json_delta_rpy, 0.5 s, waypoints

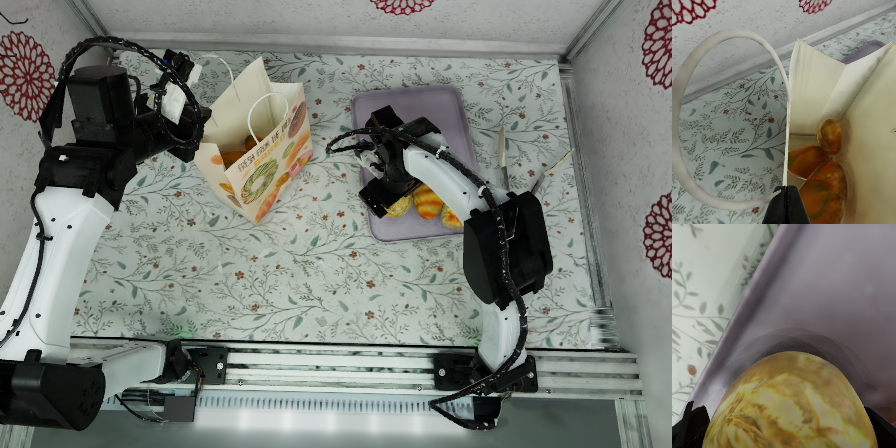R 357 -121 35, -3 -1 -100, 66 -75 -1, 92. L 402 222 275, 69 -41 -60, -52 -85 -2, 2. Camera 35 1 874, 29 0 -96, 2 -100 1

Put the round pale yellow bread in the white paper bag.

{"right": {"position": {"x": 5.2, "y": 2.6, "z": -0.6}, "rotation": {"roll": 0.8, "pitch": -1.1, "yaw": 0.0}, "grip": 1.00}, "left": {"position": {"x": 0.0, "y": 0.1, "z": 0.0}, "rotation": {"roll": -0.1, "pitch": 0.0, "yaw": 0.0}, "grip": 0.00}}
